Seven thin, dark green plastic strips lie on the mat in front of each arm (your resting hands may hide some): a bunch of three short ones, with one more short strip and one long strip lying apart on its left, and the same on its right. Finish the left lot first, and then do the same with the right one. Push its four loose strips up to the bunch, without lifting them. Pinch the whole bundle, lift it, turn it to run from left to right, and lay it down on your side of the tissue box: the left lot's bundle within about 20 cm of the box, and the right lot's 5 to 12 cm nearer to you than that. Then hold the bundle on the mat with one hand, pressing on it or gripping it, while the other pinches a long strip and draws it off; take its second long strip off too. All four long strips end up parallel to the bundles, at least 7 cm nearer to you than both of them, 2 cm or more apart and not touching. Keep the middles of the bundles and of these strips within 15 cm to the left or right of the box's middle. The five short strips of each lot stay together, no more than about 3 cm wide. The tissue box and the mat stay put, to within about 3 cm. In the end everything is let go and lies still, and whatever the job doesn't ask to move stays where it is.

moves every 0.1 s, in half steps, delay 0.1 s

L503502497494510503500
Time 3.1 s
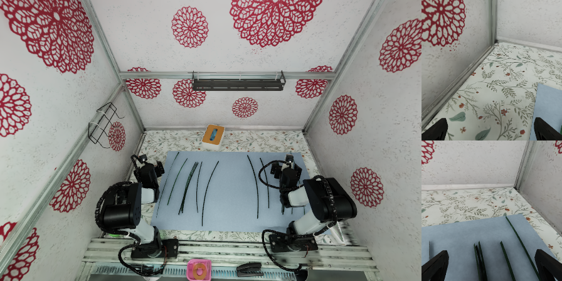C549 R601704382532525591595490470092 L412704383460533585591503541093

L507504496490520507500
L520506489476546519500
L527508481466566526500
L539512477456586533500
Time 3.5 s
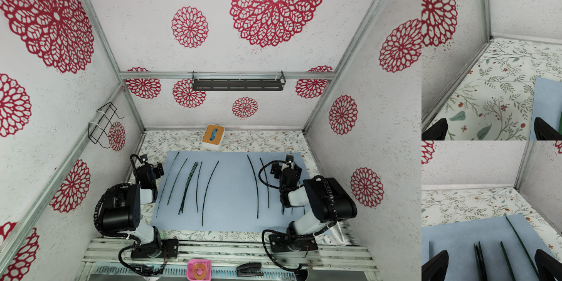C549 R601704382532525591595490470092 L412704382470538587595511528093

L552522476448600536500
L562526477444610537500
L566528470441614537500
L568532460439614536500
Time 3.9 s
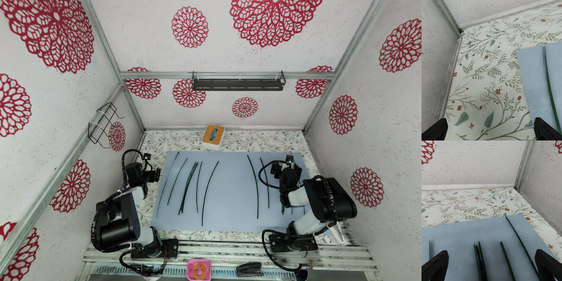C549 R601704382532525591595490470092 L415705380495554584595528487093

L567538449438614534500
L565546440435612532500
L562548432434610533500
L557540427435610532500
